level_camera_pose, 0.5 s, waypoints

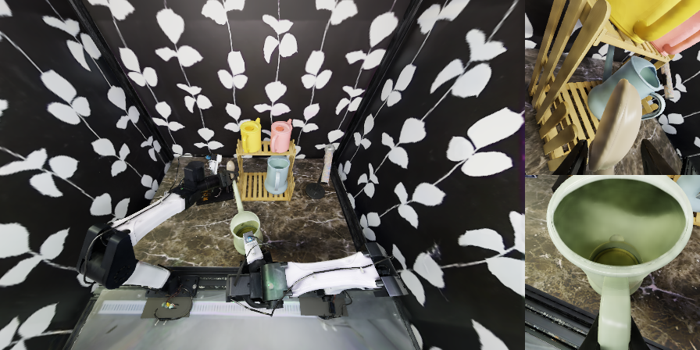R -32 627 149, -25 70 67, 94 0 35, 18. L -131 562 465, 73 32 61, 64 -63 -44, 49. Camera 799, 1 77 64, 100 -1 0
R492657287475570567594500535018 L467641366573532561564437456049

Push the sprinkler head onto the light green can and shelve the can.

R492657287475571566594501534000 L460642360572537559566436460050
